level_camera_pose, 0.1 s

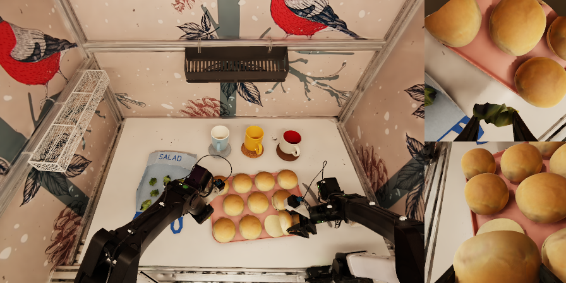R 254 835 282, -78 63 0, 16 20 97, 70. L -42 804 309, 22 97 15, 65 -3 -76, 38. Camera 897, -1 79 61, 100 1 0
R564709320422563500516520597070 L490701327522597515565497424038

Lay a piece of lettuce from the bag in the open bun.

R564709320422563500516520597068 L501698326533592520552500415036
